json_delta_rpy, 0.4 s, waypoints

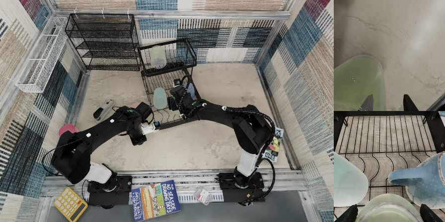R 401 -25 113, 74 17 -65, 23 -97 1, 73. L 190 171 73, 1 -1 -100, -92 -40 -1, 36. Camera -156 28 920, 51 0 -86, -2 -100 -2

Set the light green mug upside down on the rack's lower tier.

{"right": {"position": {"x": 1.1, "y": 2.1, "z": -5.0}, "rotation": {"roll": -0.4, "pitch": 0.4, "yaw": 0.7}, "grip": 0.34}, "left": {"position": {"x": 2.1, "y": 0.9, "z": -4.2}, "rotation": {"roll": 0.4, "pitch": 0.9, "yaw": 0.2}}}
